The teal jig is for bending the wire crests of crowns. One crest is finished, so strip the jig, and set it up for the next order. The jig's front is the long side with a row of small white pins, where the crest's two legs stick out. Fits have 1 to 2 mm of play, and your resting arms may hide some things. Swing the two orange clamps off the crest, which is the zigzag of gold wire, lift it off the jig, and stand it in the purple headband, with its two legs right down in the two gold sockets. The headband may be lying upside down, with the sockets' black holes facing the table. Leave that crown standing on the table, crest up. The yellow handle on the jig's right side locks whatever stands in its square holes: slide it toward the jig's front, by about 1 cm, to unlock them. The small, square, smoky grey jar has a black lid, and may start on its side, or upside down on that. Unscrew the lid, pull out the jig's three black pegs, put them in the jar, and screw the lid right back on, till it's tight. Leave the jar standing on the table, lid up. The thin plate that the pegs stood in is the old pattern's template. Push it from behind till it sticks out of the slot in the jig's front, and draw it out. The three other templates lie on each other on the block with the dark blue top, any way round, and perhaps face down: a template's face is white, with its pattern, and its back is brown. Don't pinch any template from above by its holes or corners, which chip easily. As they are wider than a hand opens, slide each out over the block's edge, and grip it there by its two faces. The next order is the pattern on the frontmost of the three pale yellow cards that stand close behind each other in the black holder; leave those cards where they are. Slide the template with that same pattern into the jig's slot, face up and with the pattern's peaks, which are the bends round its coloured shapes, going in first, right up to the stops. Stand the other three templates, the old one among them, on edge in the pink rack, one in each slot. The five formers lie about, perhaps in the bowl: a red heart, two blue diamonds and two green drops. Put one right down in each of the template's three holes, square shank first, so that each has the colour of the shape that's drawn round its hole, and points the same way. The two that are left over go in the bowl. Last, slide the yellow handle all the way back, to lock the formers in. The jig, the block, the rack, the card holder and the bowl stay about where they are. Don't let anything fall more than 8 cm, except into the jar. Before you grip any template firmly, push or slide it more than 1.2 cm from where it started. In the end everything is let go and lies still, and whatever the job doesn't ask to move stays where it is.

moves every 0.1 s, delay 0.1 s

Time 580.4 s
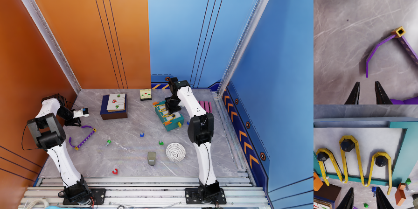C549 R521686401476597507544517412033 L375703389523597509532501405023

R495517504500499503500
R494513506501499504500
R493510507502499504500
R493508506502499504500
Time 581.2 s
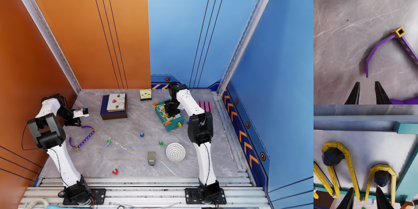C549 R520694401475597504545516412033 L375703389523597509532501405023

R496503503
R497502503
R497501503
R496501503
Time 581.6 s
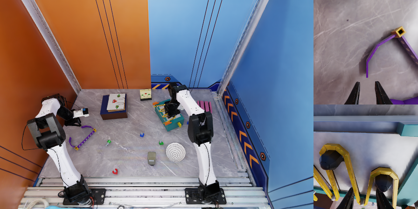C549 R520695401475597505545516412033 L375704389523597509532501405023

R497501503
R497501503
R497501502
R497501501
R498501501
hold
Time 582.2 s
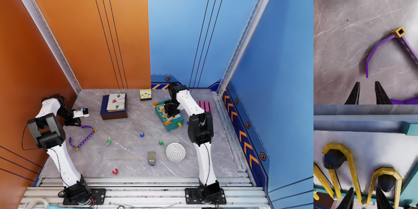C549 R520695401474596506545518412033 L375704389523597509532501405023

hold
hold
R500502498
R500501498
R500501498
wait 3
R500501499498500500495
R500501499499500500495
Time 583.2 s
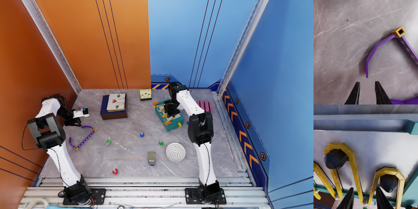C549 R519695402473596506544518412030 L375704389523597509532501405023

R500501500499500500492
R500501501500500500492
R500501502500500500492
R500501502500500500492
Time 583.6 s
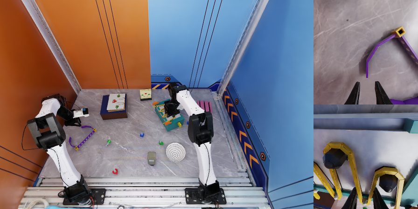C549 R519695401473596506544518412023 L375704389523597509532501405023

R500501502500500500495
R500501502500500500495
R500502502500500500506
R500502501
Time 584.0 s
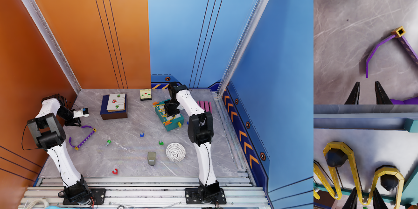C549 R519694402473596506544518412023 L375704389523597509532501405023

R500502501
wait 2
R502497497498500499500
R503492492496500499500
R503488492496500499500
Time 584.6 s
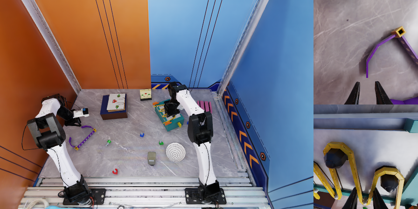C549 R519694402473596505544517412023 L375704389523597509532501405023

R503486492497500499500
R503485492497500498500
R504486493497500498500
R499481507505499499500
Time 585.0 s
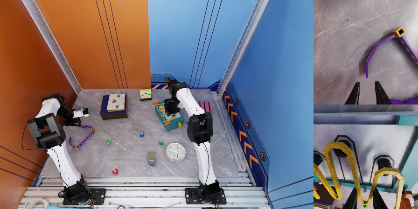C549 R519688401473596504544516412023 L375704389523597509532501405023

R495477521513498500500
R484476517518493500500
R473477509520489499500
R465478499522485498500
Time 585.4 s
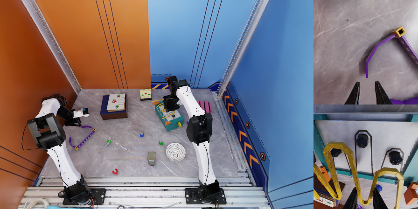C549 R514686403472595511549524416023 L375704389523597509532501405023

R461468496526484498500
R461460498530483499500
R462459502532484500500
R462463503532484500500
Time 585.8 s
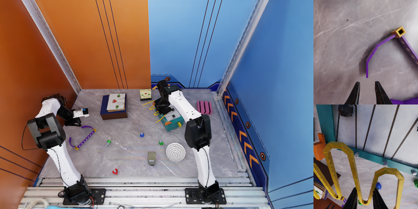C549 R500682398470592524564538433023 L375704389523597509532501405023

R462468504531484500500
R461469504532484500500
R461467504532484501500
R461465503533485502500
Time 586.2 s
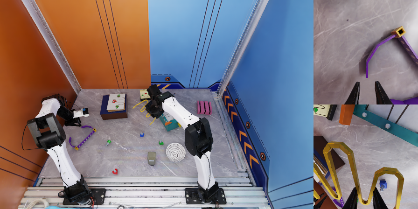C549 R488682394467588534574547451023 L375704389523597509532501405023

R460462504534485503500
R460461503534485503500
R459461503534484503500
R458461503534484504500
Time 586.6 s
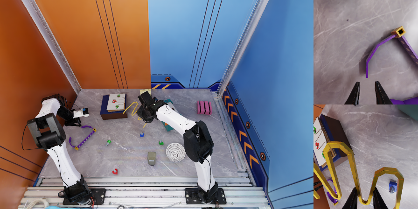C549 R475681391460580545581554477023 L375704389523597509532501405023

R459460502534485504500
R459460501534485505500
R458458500534485506500
R458459500534485506500
